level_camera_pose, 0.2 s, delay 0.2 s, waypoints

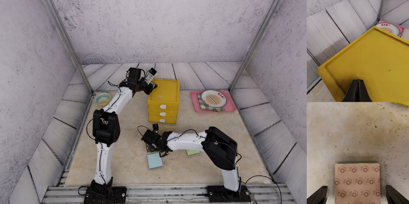R 12 841 406, -9 87 48, 98 0 18, 85. L 4 636 703, 70 48 53, 60 2 -80, 0. Camera 872, -1 75 66, 100 1 0
R503710352491587548598500518085 L501659426570548553560502420000

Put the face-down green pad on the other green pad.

R503714352492588548598499518086 L501662425570550551559500419000
